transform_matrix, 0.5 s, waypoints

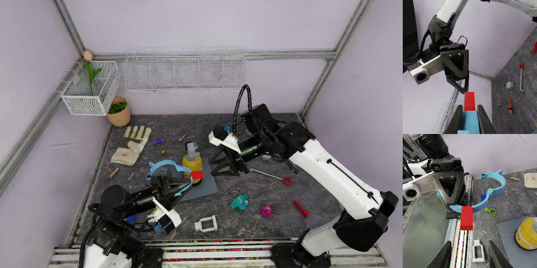R 186 22 362, -20 86 -47, 95 7 -29, 45. L 139 102 345, 31 -95 10, -27 -19 -94, 16. Camera -110 67 878, 63 -2 -77, -2 -100 0
right matrix: 0.219 0.954 -0.205 0.186 0.513 0.066 0.856 0.022 0.830 -0.293 -0.474 0.362; gripper: 0.045
left matrix: -0.913 -0.272 0.305 0.139 -0.262 -0.185 -0.947 0.102 0.314 -0.944 0.098 0.345; gripper: 0.016

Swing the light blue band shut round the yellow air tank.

right matrix: 0.218 0.954 -0.208 0.178 0.512 0.070 0.856 0.041 0.831 -0.293 -0.473 0.358; gripper: 0.046
left matrix: -0.911 -0.279 0.306 0.139 -0.261 -0.187 -0.947 0.102 0.321 -0.942 0.098 0.344; gripper: 0.000
